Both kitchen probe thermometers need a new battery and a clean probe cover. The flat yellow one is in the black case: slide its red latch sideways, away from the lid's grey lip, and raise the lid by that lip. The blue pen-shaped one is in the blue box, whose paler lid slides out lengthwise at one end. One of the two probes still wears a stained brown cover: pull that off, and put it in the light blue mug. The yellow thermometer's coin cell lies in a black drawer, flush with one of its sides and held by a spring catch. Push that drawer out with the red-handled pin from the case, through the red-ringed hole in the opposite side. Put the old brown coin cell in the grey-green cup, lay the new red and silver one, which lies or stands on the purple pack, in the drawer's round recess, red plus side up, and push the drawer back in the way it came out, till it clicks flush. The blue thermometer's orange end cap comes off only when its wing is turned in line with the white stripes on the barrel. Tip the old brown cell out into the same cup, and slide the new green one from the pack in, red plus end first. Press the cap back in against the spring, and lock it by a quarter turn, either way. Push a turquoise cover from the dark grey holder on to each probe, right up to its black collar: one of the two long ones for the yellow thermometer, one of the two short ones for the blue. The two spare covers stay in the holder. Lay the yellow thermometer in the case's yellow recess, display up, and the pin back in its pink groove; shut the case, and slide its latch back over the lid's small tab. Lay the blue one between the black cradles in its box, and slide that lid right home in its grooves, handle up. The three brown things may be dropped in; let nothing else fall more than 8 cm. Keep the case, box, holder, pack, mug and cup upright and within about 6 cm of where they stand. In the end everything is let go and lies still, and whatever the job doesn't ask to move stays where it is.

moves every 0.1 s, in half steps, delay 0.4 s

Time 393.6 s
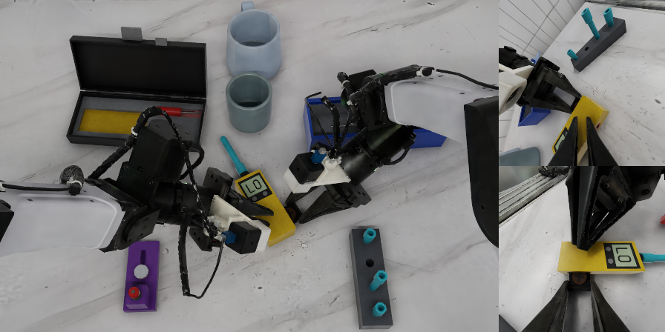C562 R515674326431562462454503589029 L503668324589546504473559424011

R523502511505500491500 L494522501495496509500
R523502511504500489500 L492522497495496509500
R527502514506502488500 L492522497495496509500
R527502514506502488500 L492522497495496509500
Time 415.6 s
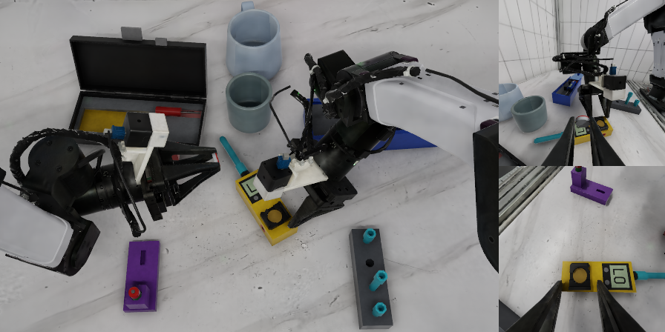C562 R510666324445576466452503588048 L486650333595496530530490405019

R504458503461536516500
R502460504459536517500
R503462505458538518500
R503464505458538518500
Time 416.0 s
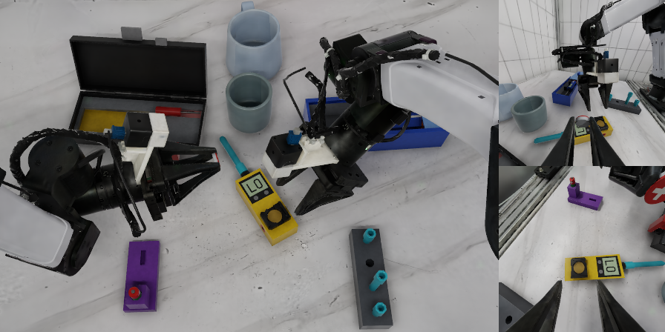C562 R513660326440572465459510591048 L486650333595496530530490405019

R501468506457538516500
R502470504455538517500
R501472506458538518500
R503472510460540519500
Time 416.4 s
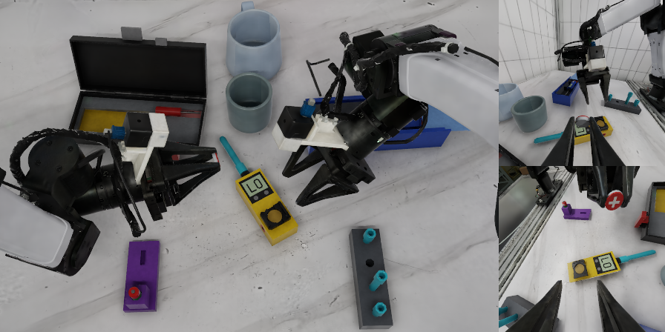C562 R514656327430563465474524594048 L486650333595496530530490405019

R501470515463540520500
R501464520467540520500
R500454522473540522500
R500452524475540521500
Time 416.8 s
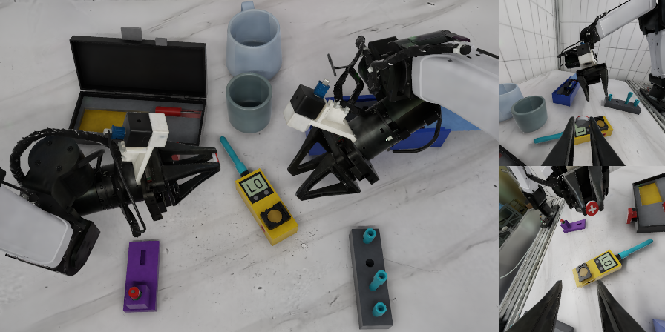C562 R515654327422553466488541591048 L486650333595496530530490405019

R500452527475538521500
R501454530475538523500
R501456530479534521500 L499500503
R502456528481532520500
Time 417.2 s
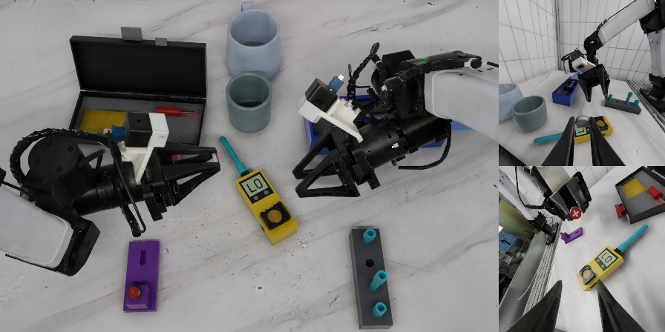C562 R516655327413541472504562579048 L486650333595496530530490405019

R503452530485530520500 L520502510
R504452527487528519500 L544506517500498500500
R505452529489528519500 L564508523
R503452530491528518500 L576508524
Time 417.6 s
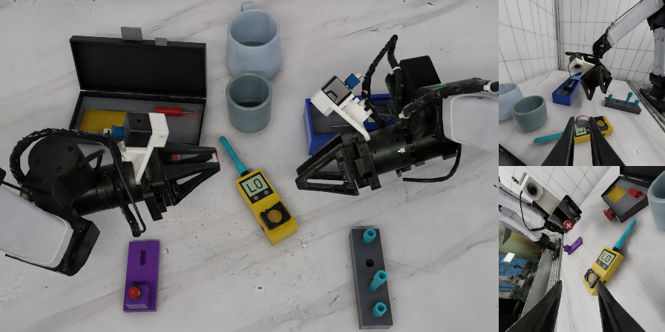C562 R516653328407533482515575564048 L486650333595496530530490405019

R504450527491528518496 L572508525
R505448529493528517500 L567506528
R505450529500522513500 L547506524
R508452530503522512500 L543504519
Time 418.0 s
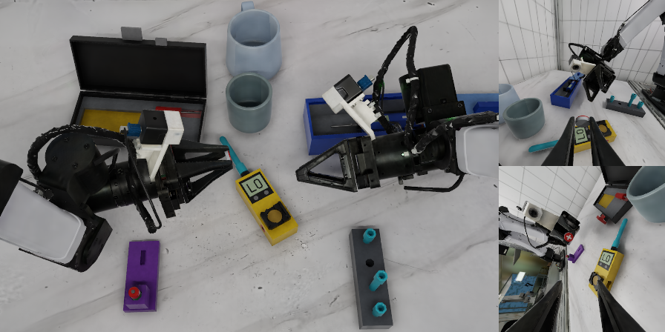C562 R517652328404527492520585549048 L492652335595497530529489405019

R508456527503522510500 L539502517
R509462523503522510500 L540502514
R508462521506520508500 L538500510
R509462523501526511500 L526500508502500499500
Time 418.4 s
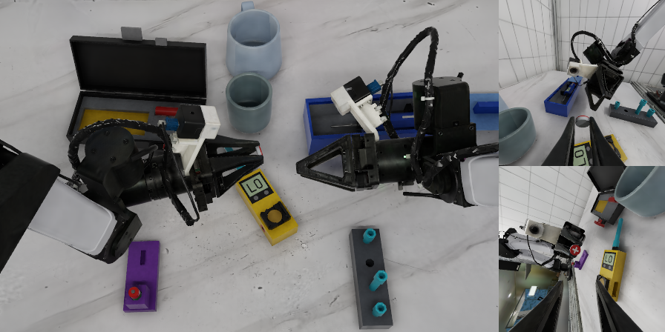C562 R517651329402522500520592534044 L501653337595497530530489405019

R509464523494532512500 L516498506
R507466523490538511500 L511498504
R507464528488542512500 L511496504
R503462530489542514500 L511496504
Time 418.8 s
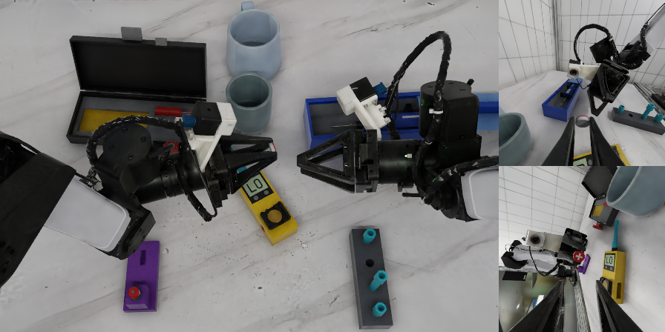C562 R517650330402519506520595523044 L505654339595497531530489405019

R502464528489542514500 L511496504
R501466526489540514500 L510496502
R503466525491538513500 L508498498
R505460520503528512500 L504498498
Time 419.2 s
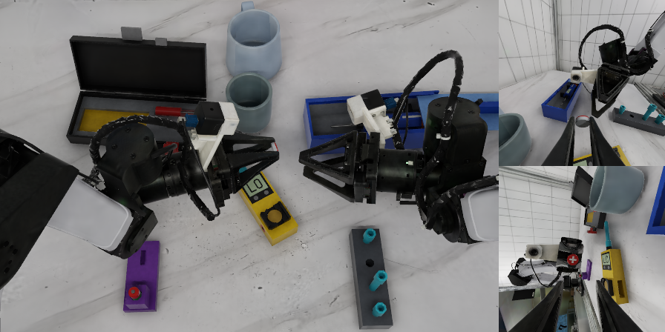C562 R518652330404520518521598504044 L506654339595497531531489405019

R506456517513518509500
R507454514520510506500
R505454511522508505500
R504456509522506505500
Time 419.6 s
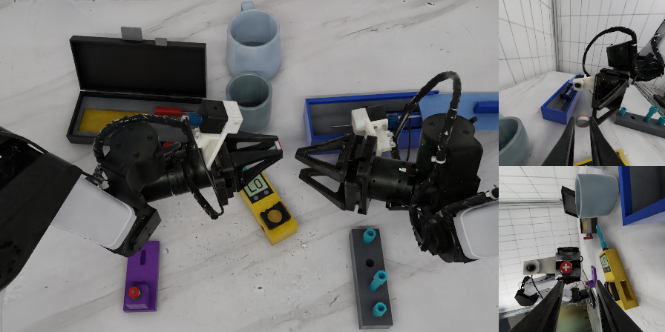C562 R516654331407521530517597484044 L507653340595496531530490405019

R504458509522506505500
R503458507522504505500
R503462505521504503500
R503470505517502503500
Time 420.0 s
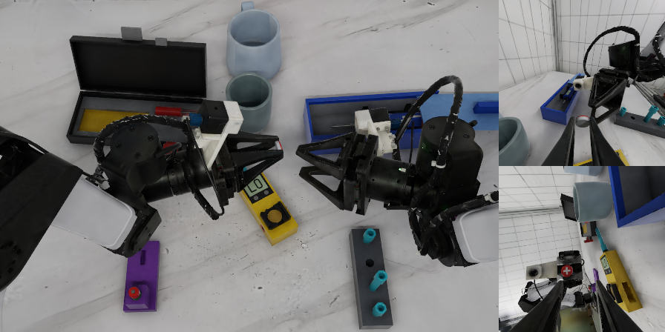C562 R517653332408521534515597481044 L507653340595496531530490405019

R502484504512502501500
R501494502506500499500
hold
hold
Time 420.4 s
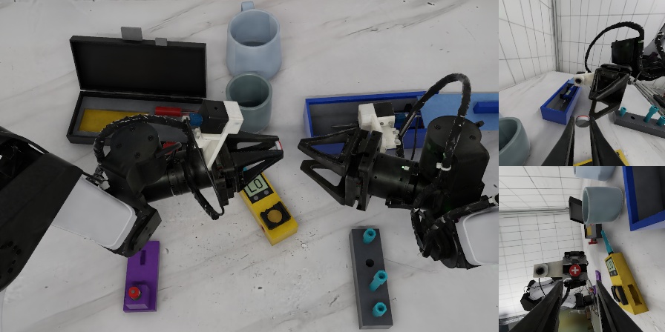C562 R517650333409518536514598486044 L507653340595496531530490405019

hold
R491504504500500500495
R486504509500502500495
R481506511498502501495
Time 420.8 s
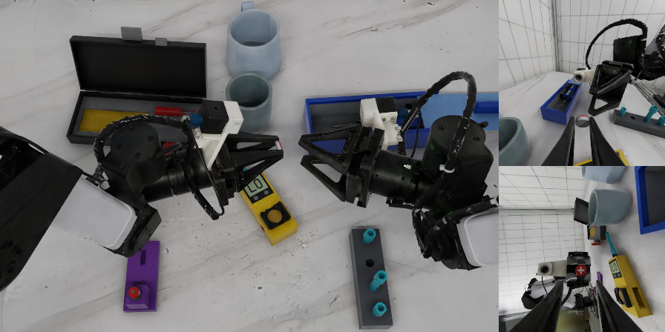C562 R517648333409516537513599490044 L507653340595496531530490405019

R485506511
R485508516
R484510517
R480512518
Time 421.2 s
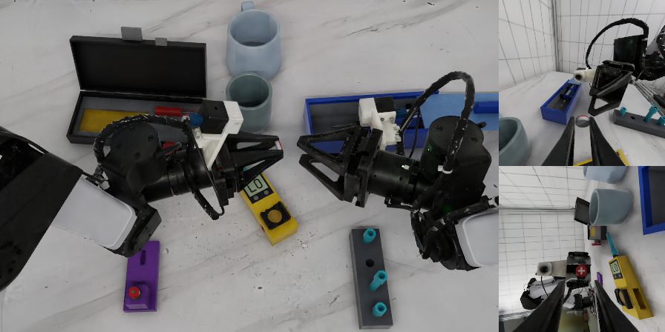C562 R516648333409515538513599492039 L507653340595496531530490405019

R479512517
R485510514
R490508511
R494508510
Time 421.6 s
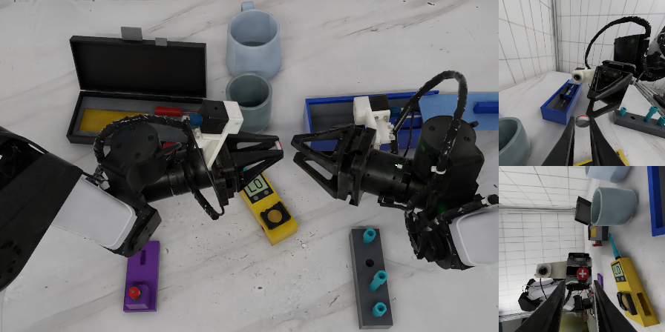C562 R514648334409515538513599493038 L507653340595496531530490405019

R494508510
R495508509
R496508506
R497506504
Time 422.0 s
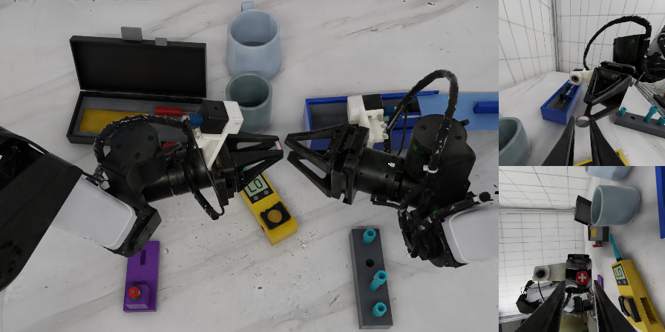C562 R512648334409515538513599493038 L507653340595496531530490405019

hold
hold
hold
hold
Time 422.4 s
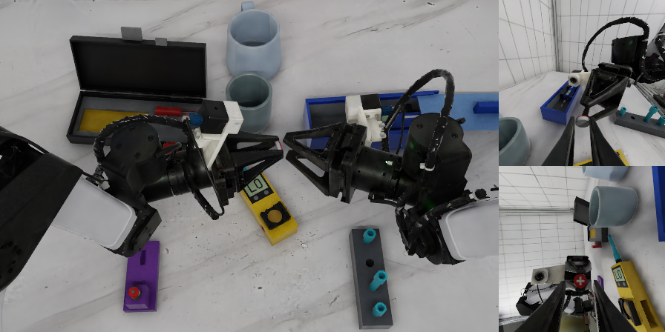C562 R512649335409516538513599491038 L507653340595496531530490405019

R496500502
R493502503
R489502505
R487504504
R490504503
R496502502
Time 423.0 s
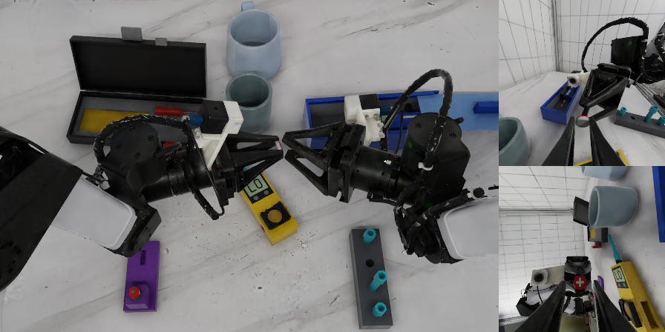C562 R512649336409516538513599490038 L507653340595496531530490405019

hold
hold
R503500501500502500495
R503500501500502500495
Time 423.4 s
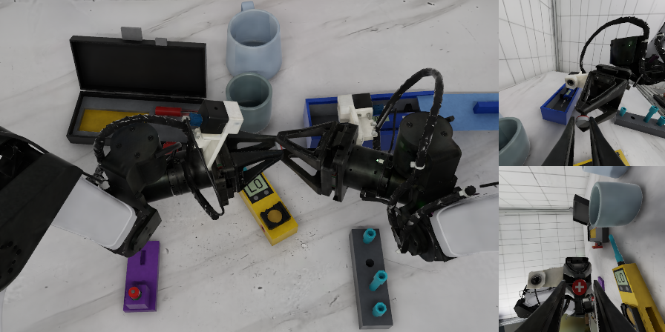C562 R509650336409516538513599490038 L507653340595496531530490405019

R503500501500500500490
R502500499500500500490
R502500499500500500490
R502500499500500500490
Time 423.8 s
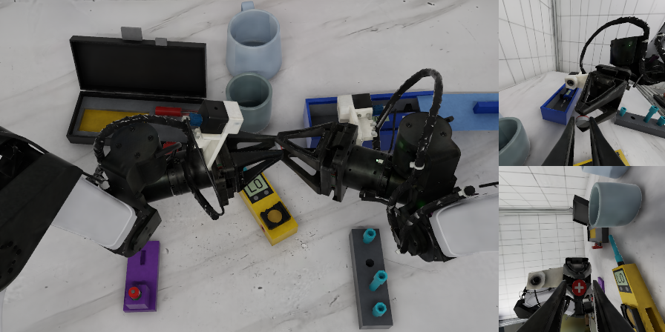C562 R509650336409516538513599490035 L507653340595496531530490405019

R502500499500500500490
R502500499500500500490
R502500499500500500495
R500500500500500500495
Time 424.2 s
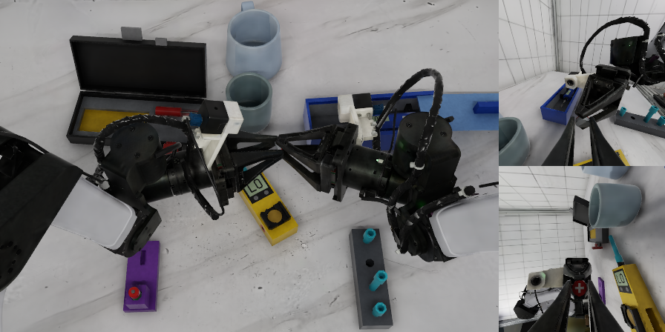C562 R509650336409516538513599490020 L507653340595496531530490405019

R500500500500500500495
R499500498500500500505
hold
hold
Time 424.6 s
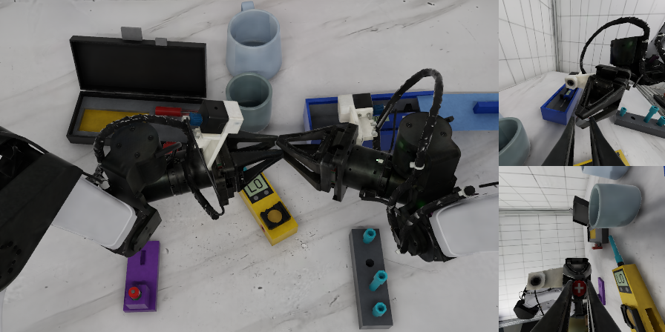C562 R510650336409516538513599490019 L507653340595496531530490405019

L500502500500502500516
L500502500500502500516
L500500500500500500510
hold
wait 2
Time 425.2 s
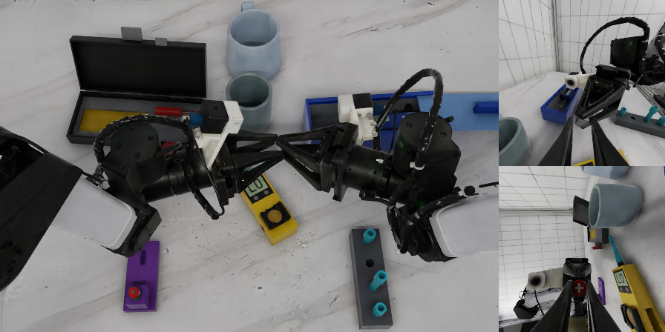C562 R509650336409516538513599490019 L507653340595496531530490405029

L500500500
L501500497500502500500
R501502497 L475500490
R500502496499498498500 L449502482
R519500484503492496500 L428506470506504508500
R540498472508488494500 L417498465515506513500
R535500467516476488500 L431482462530512521495
R517496472525466483500 L446482457535516527495
